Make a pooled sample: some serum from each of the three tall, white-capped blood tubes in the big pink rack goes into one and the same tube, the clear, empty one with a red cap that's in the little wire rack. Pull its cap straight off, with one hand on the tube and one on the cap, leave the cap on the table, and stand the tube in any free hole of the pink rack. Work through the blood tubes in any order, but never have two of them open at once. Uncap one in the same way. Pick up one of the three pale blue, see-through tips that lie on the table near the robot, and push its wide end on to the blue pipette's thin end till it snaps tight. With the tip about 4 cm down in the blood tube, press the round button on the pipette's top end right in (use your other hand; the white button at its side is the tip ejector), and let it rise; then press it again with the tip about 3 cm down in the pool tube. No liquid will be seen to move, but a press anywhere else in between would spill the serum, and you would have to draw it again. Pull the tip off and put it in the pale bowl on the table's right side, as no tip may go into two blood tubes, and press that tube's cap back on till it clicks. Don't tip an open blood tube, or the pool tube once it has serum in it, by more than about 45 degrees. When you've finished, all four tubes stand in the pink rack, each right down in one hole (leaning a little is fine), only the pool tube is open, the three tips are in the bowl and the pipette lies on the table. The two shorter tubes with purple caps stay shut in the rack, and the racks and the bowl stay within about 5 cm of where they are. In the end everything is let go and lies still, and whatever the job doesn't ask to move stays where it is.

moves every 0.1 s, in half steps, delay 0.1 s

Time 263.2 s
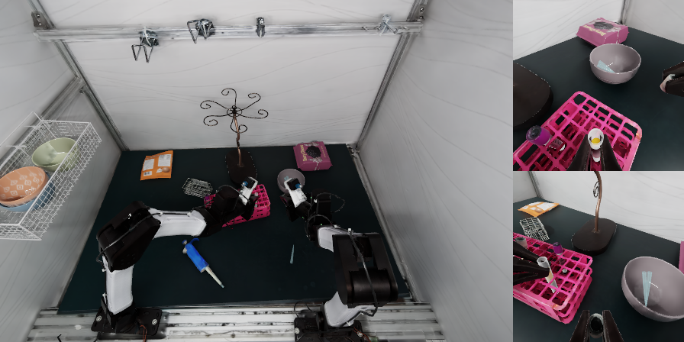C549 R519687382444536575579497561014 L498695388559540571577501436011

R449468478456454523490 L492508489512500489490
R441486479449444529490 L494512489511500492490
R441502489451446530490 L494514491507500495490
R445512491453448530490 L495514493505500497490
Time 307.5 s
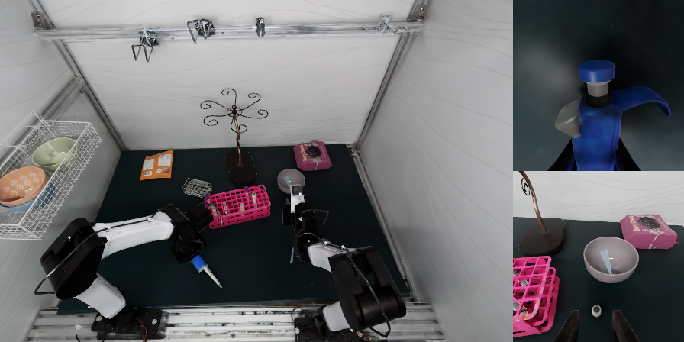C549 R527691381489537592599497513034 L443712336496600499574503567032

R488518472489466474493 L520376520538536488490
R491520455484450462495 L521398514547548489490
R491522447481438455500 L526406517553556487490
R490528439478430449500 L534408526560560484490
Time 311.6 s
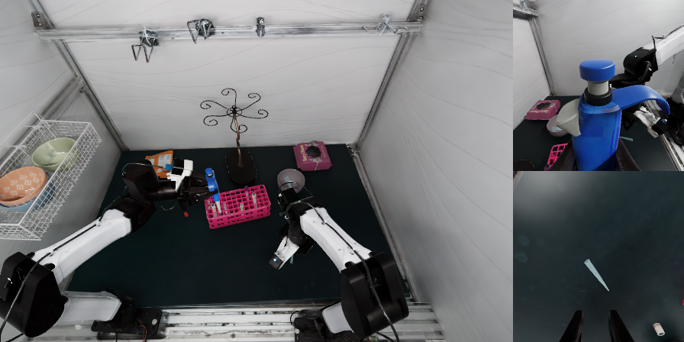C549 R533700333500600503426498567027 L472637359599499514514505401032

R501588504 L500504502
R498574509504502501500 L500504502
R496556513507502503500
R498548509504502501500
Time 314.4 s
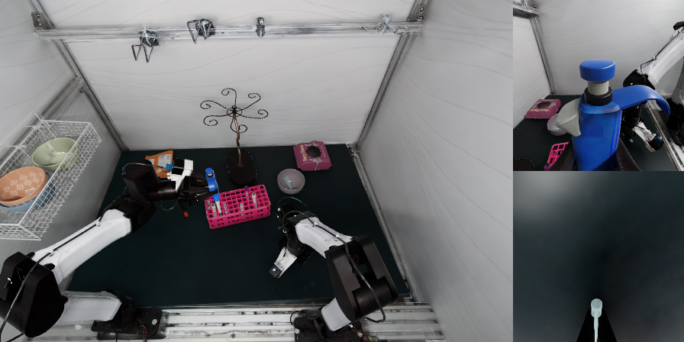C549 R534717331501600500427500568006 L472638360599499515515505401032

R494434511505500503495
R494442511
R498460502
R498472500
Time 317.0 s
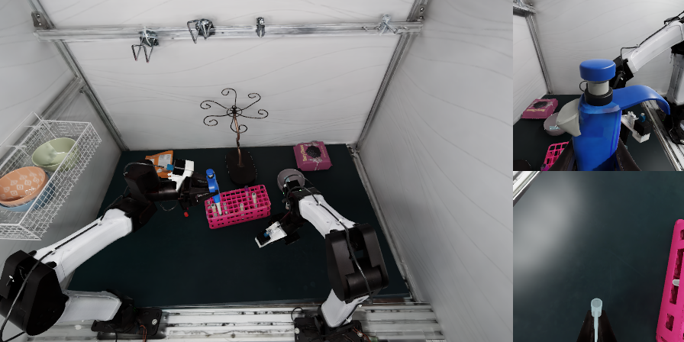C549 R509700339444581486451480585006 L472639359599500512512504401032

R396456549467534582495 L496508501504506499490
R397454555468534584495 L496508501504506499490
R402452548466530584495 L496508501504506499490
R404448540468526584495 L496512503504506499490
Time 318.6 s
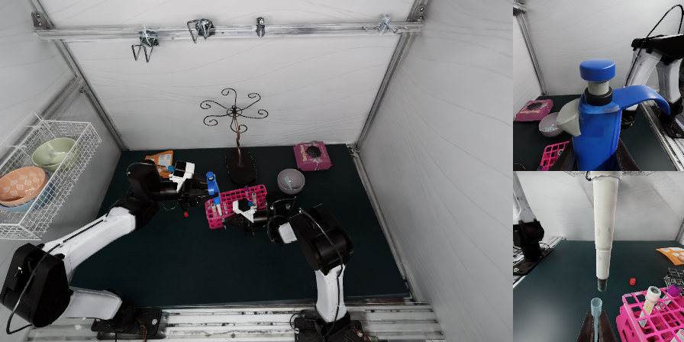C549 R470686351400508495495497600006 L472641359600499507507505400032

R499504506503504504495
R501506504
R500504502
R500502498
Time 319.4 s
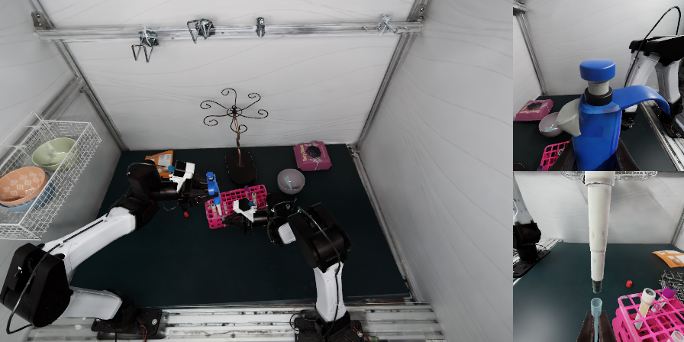C549 R469686352400506497497496600006 L472642359600499507507505400032

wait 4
R494498501
R490494502
R491494504
R493494504
R493490504
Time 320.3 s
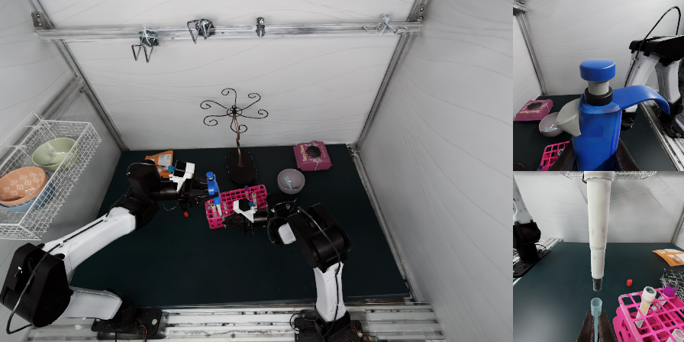C549 R469686352400506497497496600006 L472642359600499507507505400032

R492488502
R492484502
R492480502
R492476502
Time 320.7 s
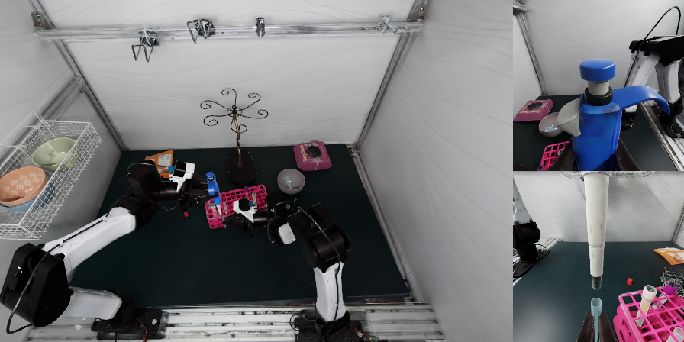C549 R470687352400507497497497600006 L472642359600499507507505400032

R490472502
R490472502
R490470502507500503495
R490468502507500503495
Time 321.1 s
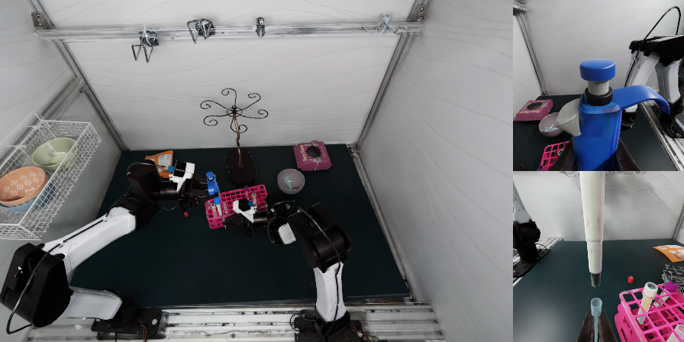C549 R469687352400508498498499600006 L472642359600499507507505400032

R492468502507500503495
R492468502507498503495
R493470504507498503495
R495478503507498503495
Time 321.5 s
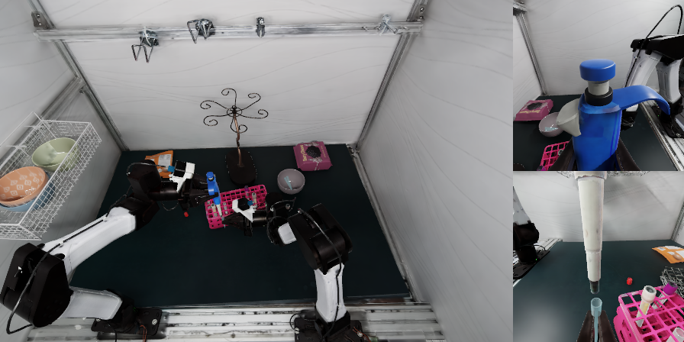C549 R469685352400507498498498600006 L472642359600499507507505400032

R498492500
hold
hold
hold
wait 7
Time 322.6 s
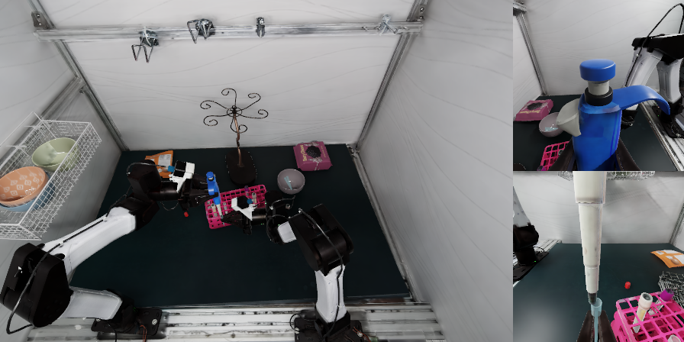C549 R468684353400507498498497600006 L472642359600499507507505400032

R500502498
R500506498
R500512498
R500518498
R500518498
R500518498
R501514496
R501512494
R501512494
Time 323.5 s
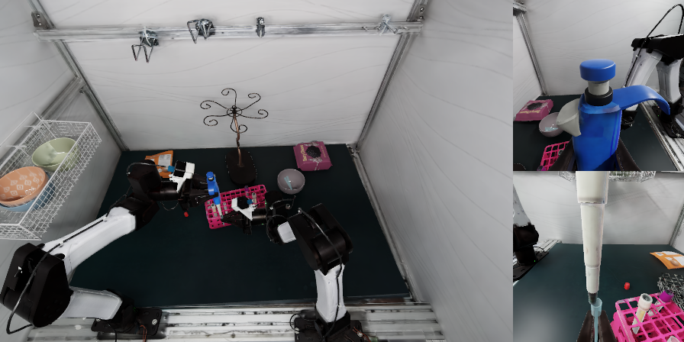C549 R468684353400506498498495600006 L472642359600499507507505400032

R501512494
R501510494
R501506494
R501504494
R501502494
R501500494
R501496494
R501496494
R501496494
R501498494
R501498494
R501496494
R501496496
R502496500
hold
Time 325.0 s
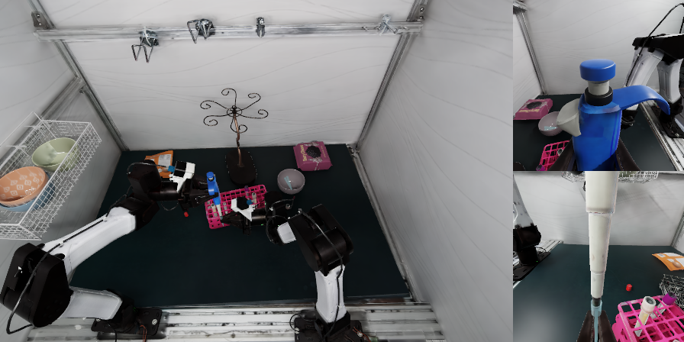C549 R468683352400506497497495600006 L472642359600500507507504400032

hold
hold
hold
hold
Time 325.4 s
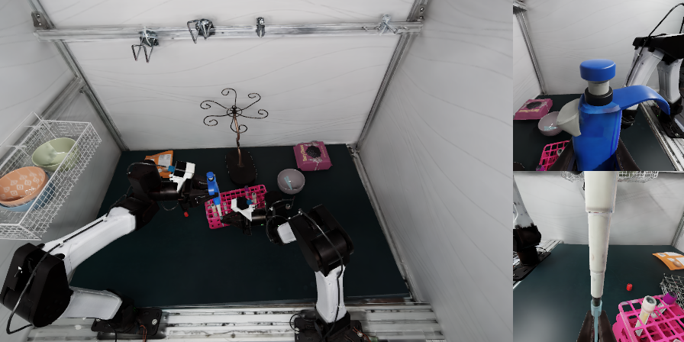C549 R468683352400506497497495600006 L472642359600500507507504400032

hold
R501478504509502504495 L500522502491500504490
R499456504518500509495 L501546504481500508490
R499430504529500515495 L500574502468500515490
R497404505541498520495 L500602502457500519490
R496378501552496526495 L500626498445500523490
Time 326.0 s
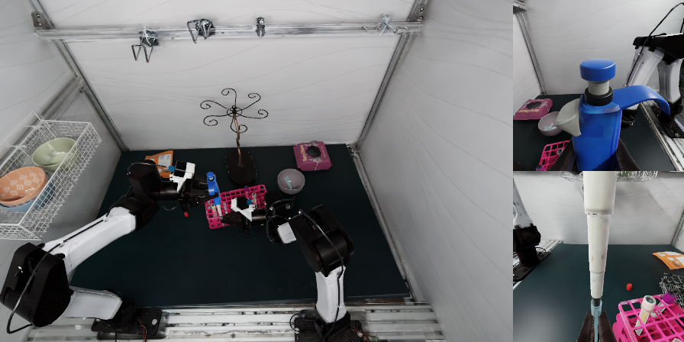C549 R468683352400507497497496600006 L472642359600500507507504400032

R498352498565496530495 L497652495435500529490
R498352498566496532495 L497648495436500529490
R498354498565496530495 L496644493436500527490
R496380503554496526495 L497610495449500522490
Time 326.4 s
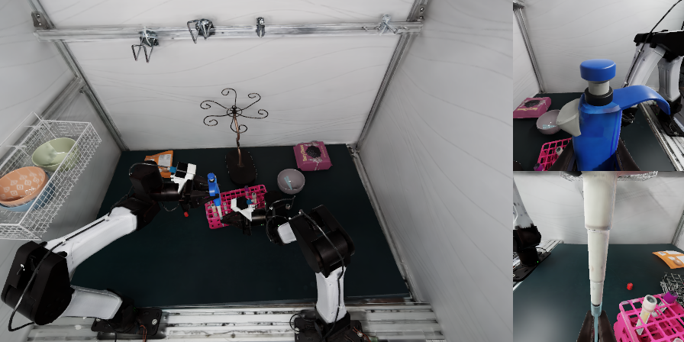C549 R468683352400507497497497600006 L472644359600500507507503400032

R497406505543498520495 L500584498462500516490
R497430507531498514495 L500558498474500511490
R499454506520500510495 L500532500485500507490
R499470504514500507495 L500516500493500504490
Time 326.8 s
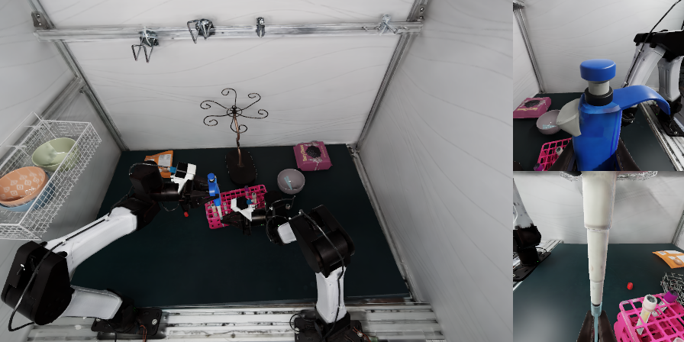C549 R468683352400507497497497600006 L472644359600500506506503400032

R501484504507502503495 L500500498500500500490
R501490504505502503495 L500496498502500500490
R501494504502502502495 L498490498504500499490
R500494502 L498490498
R500494502 L498492498
R500494502 L500490498
R500494502 L498490498
R500494502 L498492498
R500494502 L498490498
R500494502 L498490498
R500494502 L500492498
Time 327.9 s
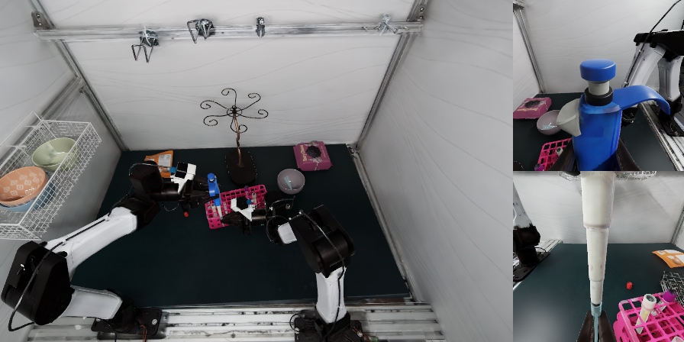C549 R468683352400507498498497600006 L472644359600500506506503400032

R500494502 L500492498
L500494500
L500496500
hold
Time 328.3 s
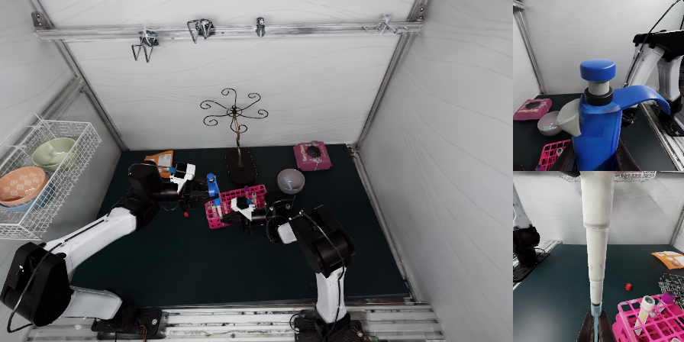C549 R468683352400507498498496600006 L472643359600500506506504400032

hold
hold
R500500500500498500521
R500502500500498500521
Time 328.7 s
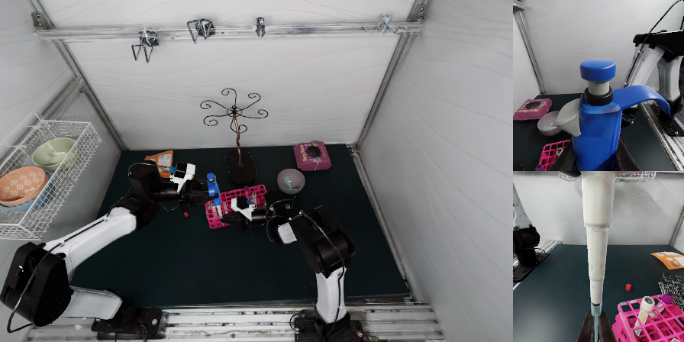C549 R468682352400506498498496600008 L472643359600500506506504400032

R500502500500498500516
R500504500 L500496500
R498506500 L500494500
R498506500 L500494500
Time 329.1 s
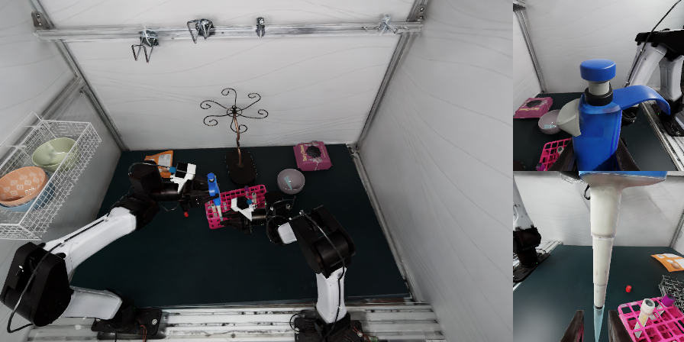C549 R468682352400506498497495600026 L472643359600501507507504400032

R500506500 L500494500
R500506500 L500494500
R517508505495500497500 L500498500
R536510507495504497500 L500500498498502500490
R562504514495518493500 L498480502498500500490
R578496515494534491500 L500458508498498500490
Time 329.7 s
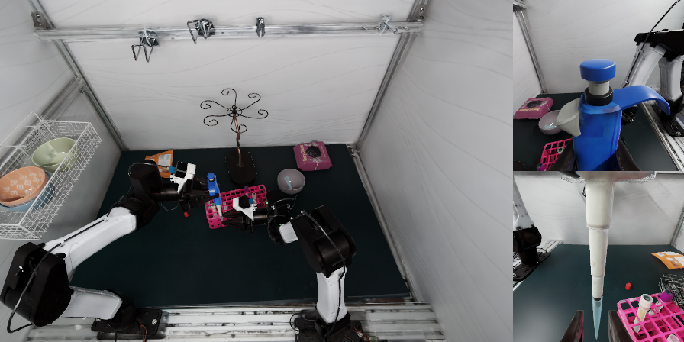C549 R471682353400507499498497600026 L472643359600501507507504400032

R585488507491548487500 L509434523504494497490
R583488508488558482500 L519424535507488495490
R586490520487558476474 L541458553505482495490
R590492533486556470474 L561498569501478496490
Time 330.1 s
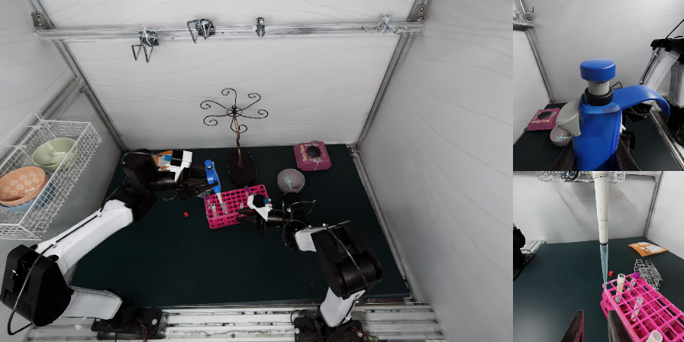C549 R483677353403511519519497598018 L473629363599496510510512401032

R587498546484548469491 L569534572495480497490
R579508547480538469500 L563538569496480499490
R560510543482526473500 L541526553498484498490
R547512533485518478500 L527512535502488498490
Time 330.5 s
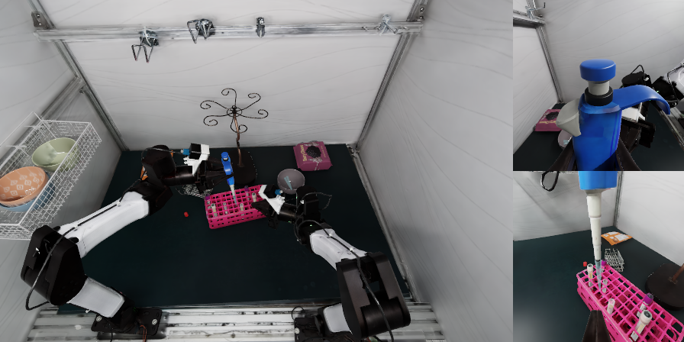C549 R494670360411522541541496591000 L482634372598497518518510402032

R527518515489510484500 L517514525500492498490
R515518505492506489500 L516522519
R508512500495504493500 L513522514
R507504503 L512516508
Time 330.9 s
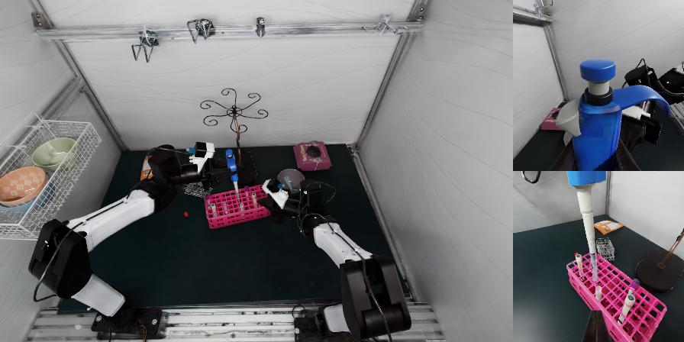C549 R498672363415530543545498589000 L484635375598496521522511403032

R505500503 L509510504
R505496505 L509508502
R503494505 L509510502
R503494504 L509510502
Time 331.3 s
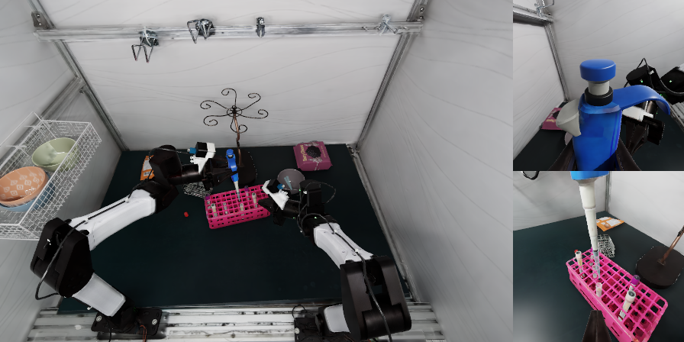C549 R498673363416532544546499589000 L484636376597496522522511403032

R503498504 L508510500
L506510501
L502506500
L500504500
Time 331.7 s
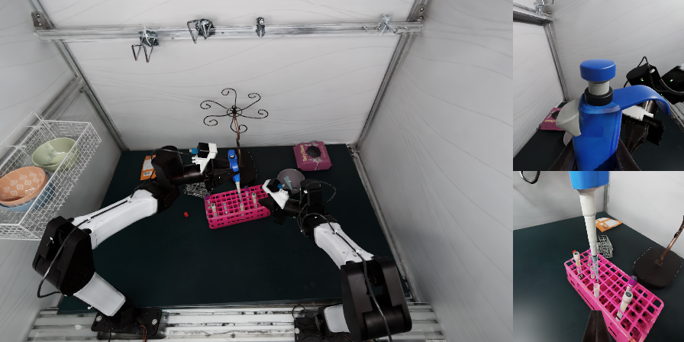C549 R499672364416532545546497589000 L485636376598496522522510403032

L500504500
L500506500
L500506500
L500506500
L500506500
L500506500
L500506500
L500504500
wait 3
L499502496
L501502494498502502490
L501500494
L499498494
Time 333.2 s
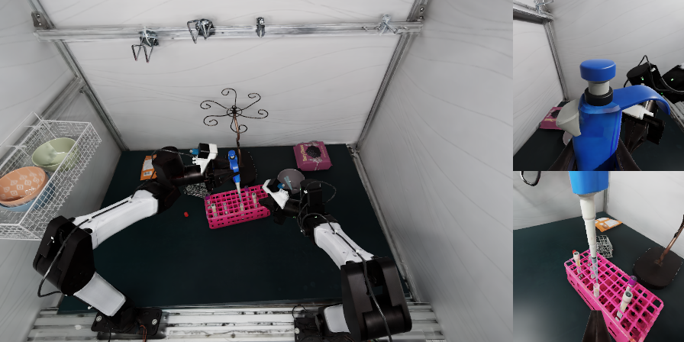C549 R499672364416532545546497589000 L486637376597496522522510403032

L499496496
L499496496
L499496496
L499494496
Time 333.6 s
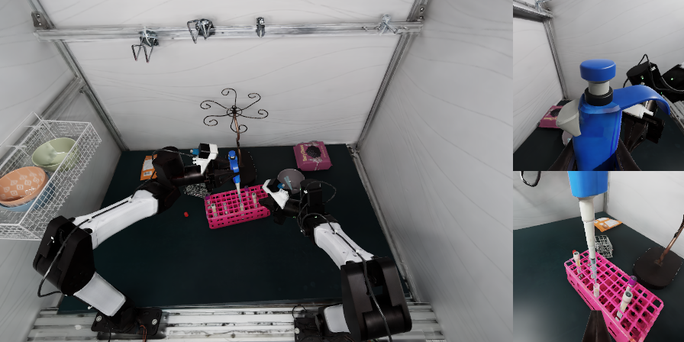C549 R499672364416532545546497589000 L486638376598497522522509403032

L499492496
L499490496
L499490496
L500488498
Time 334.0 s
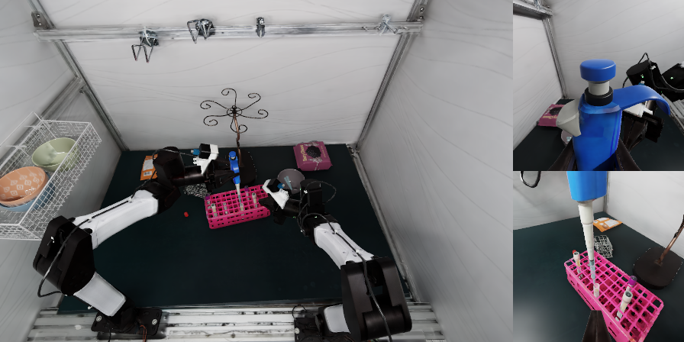C549 R499672364416532545546497589000 L486638376598498522522508403032

L500488498
L498488498
L498488498
L498490498
L500492498
L500494500
hold
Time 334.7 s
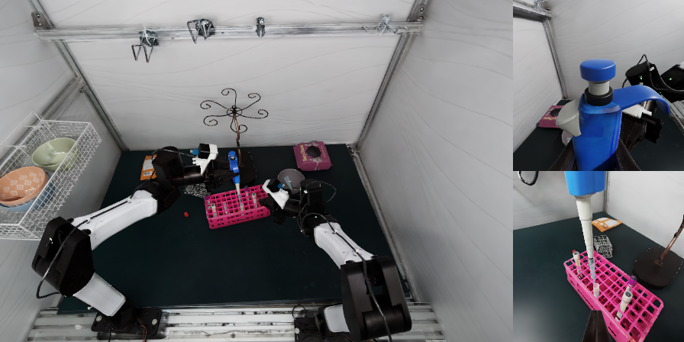C549 R499672364416532545546497589000 L486638376598498522522509403032

hold
L503498504
L505498507
L505500507
L505506505
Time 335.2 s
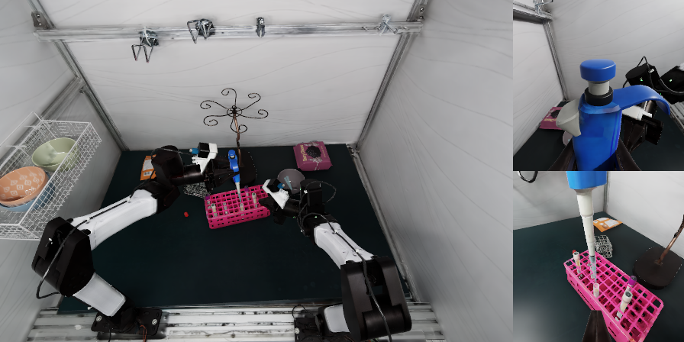C549 R499672364416532545546497589000 L486636376598497522522510403032

L505512505
L505516505
L503514505
L503516505
L503514505
L503514505
L503514505
L503512504
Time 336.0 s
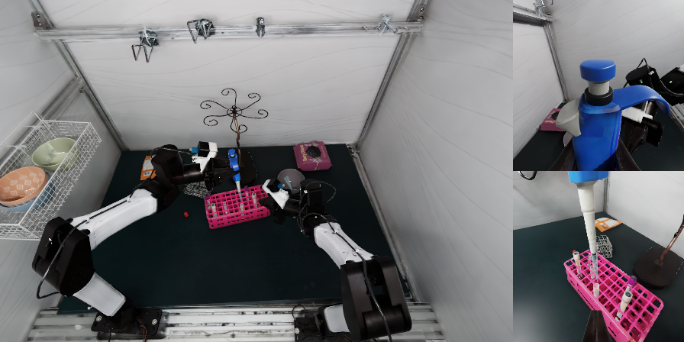C549 R499672364416532545546497589000 L486636376598496522522510403032

L503508504
L500504500
hold
hold
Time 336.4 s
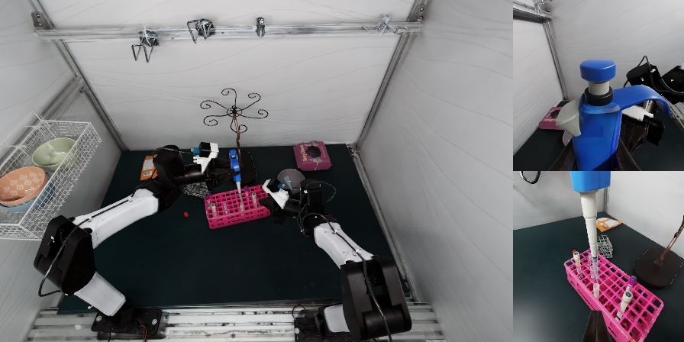C549 R499672364416532544546497589000 L486637377598497522522510403032

hold
L500508502
L503514504496500501490
L504520507
L504524507495500503490
L504524507
L503522505496500503490
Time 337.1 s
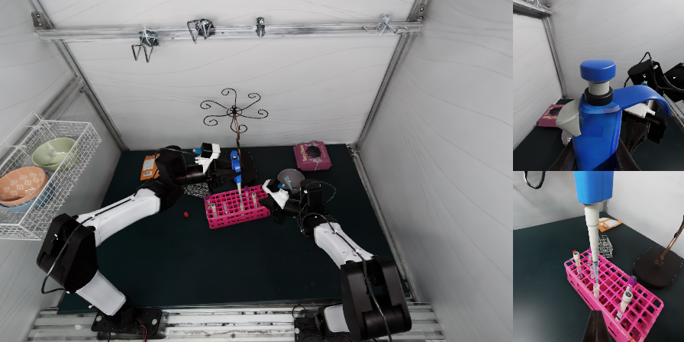C549 R499672364416532544546497589000 L487639377598498522522508403032

L503516504
L500512502
L500508502
L500506500
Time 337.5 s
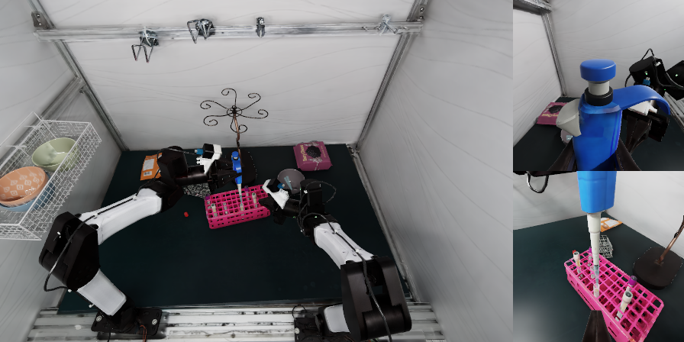C549 R499672364416532544546497589000 L487641378598499522522507403032

L500506500
L500506500
L500506500
L500506500
L500506500
L500504500
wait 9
R496478501503498504500 L500508502498500500490
R495454503503498505500 L503518505496500501490
R489404508506496511500 L506526509494500501490
R486360513509494516500 L506526511493500504490
R484326511510494520500 L506522511
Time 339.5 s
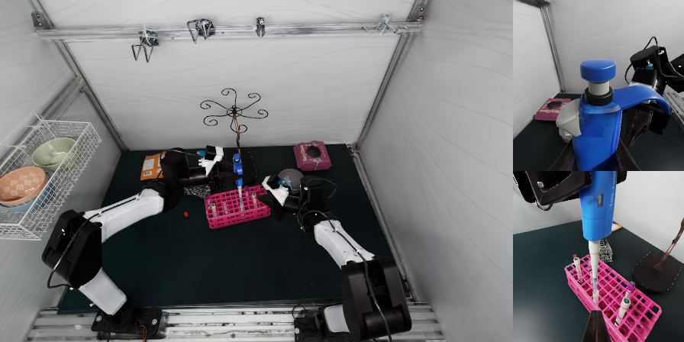C549 R498666365415529544545497589000 L488645379598502522521505402032

R485314505509492523500 L506516509496500501490
R484320501504492522500 L503506505
R485330499500492522500 L503498504
R474362503498494519500 L500490502
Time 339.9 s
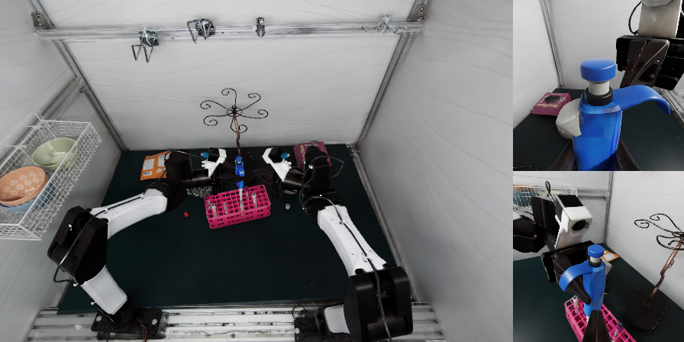C549 R495637369411515543542492590000 L488649380598504521521502402032

R460394512493494516500 L500490500
R442456526488498511500 L500490500
R427500531487498505500 L500490500
R436522529488502502500 L500490500
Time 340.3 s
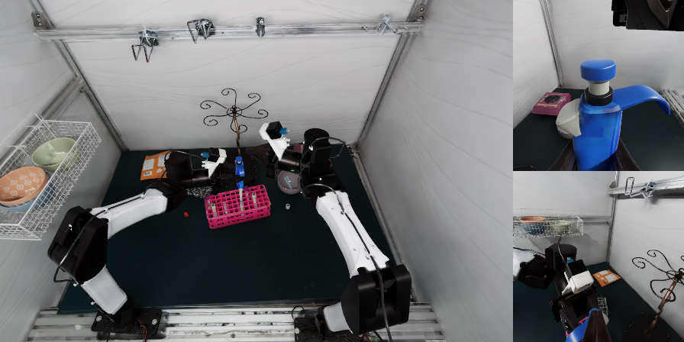C549 R489620371408507538538493592000 L488650380598504521521502402032

R451512530494508501500 L500490500
R476500521500510502500 L500490500
R488494513505508503500 L500492500
R496500509507508503500 L500492500
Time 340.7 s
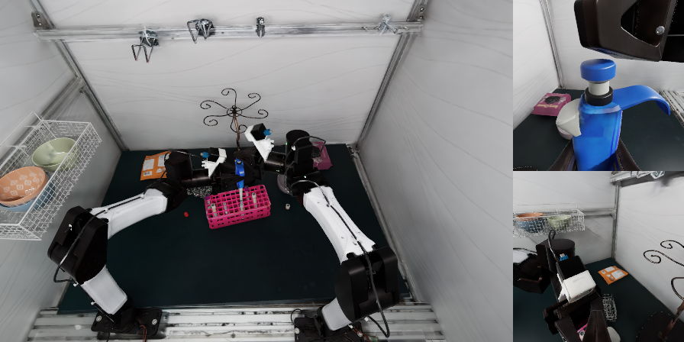C549 R482625374408510537537499593000 L488649380598504522521502402032

R497512507505506503500 L500494500
R497526507 L500494500
R497526505 L500494500
R496518503 L500494500
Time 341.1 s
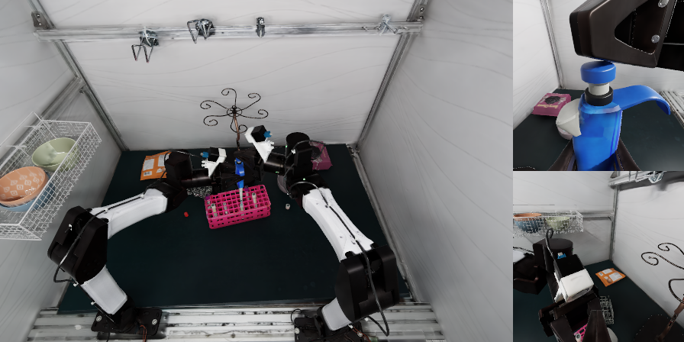C549 R482626374408507538538496592000 L488649380598504522522502402032

R496516503496504501500 L500494500
R496516503494504499500 L500494498
R496516503492504500500 L500494498
R496518503491504498500 L500494498
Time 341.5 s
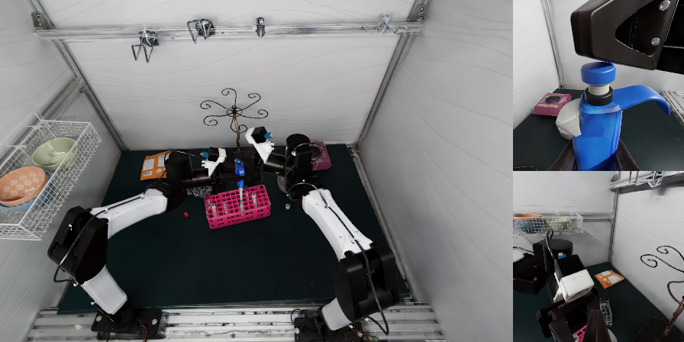C549 R482626374408506538538495592000 L488649381597504522522502402032

R496518503491504498500 L500494498
R496518503493504497500 L500494498
R498518502493504497500 L500494500
R498514500494504499500 L500494500
R500510500 L502494498
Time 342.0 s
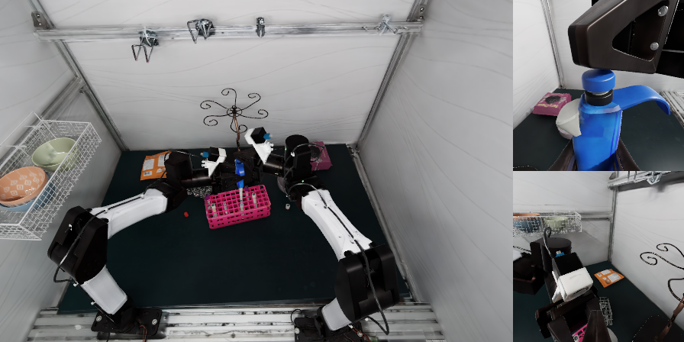C549 R481628375408507540539496592000 L488649381597504522522502402032

L500494500
L502492500
L502490500
L502490500
